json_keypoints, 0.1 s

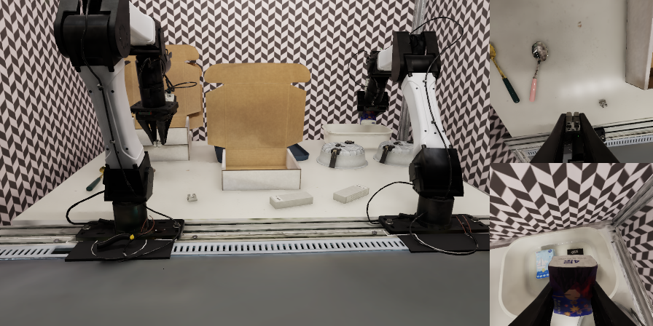R 610 -387 123, 65 -12 -75, -19 -98 -1, 43. L 226 286 133, 14 -2 -99, -20 -98 -1, 17. Camera -633 101 340, 95 -3 -30, -4 -100 0
{"right": {"points": [532.2, -372.4, 213.6, 616.2, -356.2, 123.7, 604.0, -417.8, 123.2]}, "left": {"points": [208.3, 288.2, 251.9, 221.9, 267.5, 133.1, 229.1, 303.7, 133.3]}}

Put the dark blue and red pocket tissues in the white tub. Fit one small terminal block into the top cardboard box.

{"right": {"points": [566.4, -393.0, 182.6, 648.6, -380.4, 92.1, 640.1, -432.3, 92.4]}, "left": {"points": [208.3, 288.3, 251.9, 223.8, 275.8, 133.2, 227.7, 295.4, 133.3]}}
